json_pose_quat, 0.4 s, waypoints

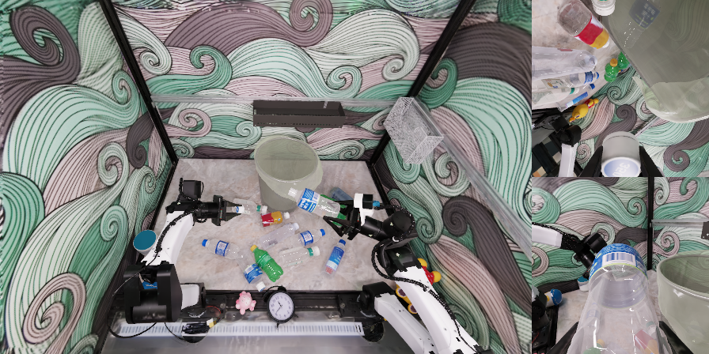R 204 -126 341, 40 91 7, 92 -39 -7, 59. L 282 169 216, 30 -85 -43, 75 -7 65, 29. Camera -142 84 913, 64 -2 -77, 0 -100 2
{"right": {"position": [0.204, -0.126, 0.341], "rotation": [0.422, -0.583, -0.354, -0.598], "gripper": 0.059}, "left": {"position": [0.282, 0.169, 0.216], "rotation": [0.521, 0.722, 0.441, -0.113], "gripper": 0.029}}

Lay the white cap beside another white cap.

{"right": {"position": [0.305, -0.124, 0.384], "rotation": [0.206, -0.732, -0.235, -0.605], "gripper": 0.018}, "left": {"position": [0.364, 0.275, 0.149], "rotation": [0.273, 0.692, 0.668, 0.039], "gripper": 0.000}}
